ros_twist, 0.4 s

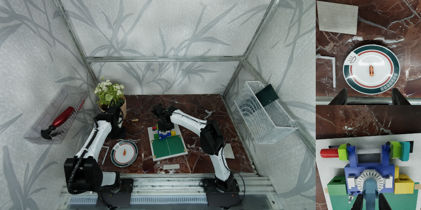R 331 9 95, 18 3 -98, 15 -99 0, 21. L 245 297 153, 13 0 -99, 1 -100 1, 59. Camera -125 54 902, 64 0 -77, 0 -100 -1

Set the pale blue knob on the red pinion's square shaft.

right_twist: {linear: {x: -0.013, y: -0.008, z: 0.020}, angular: {x: -0.05, y: 0.03, z: 0.01}}
right_gripper: {position: 0.020}
left_twist: {linear: {x: 0.000, y: 0.000, z: 0.000}, angular: {x: 0.00, y: 0.00, z: 0.00}}
left_gripper: {position: 0.060}
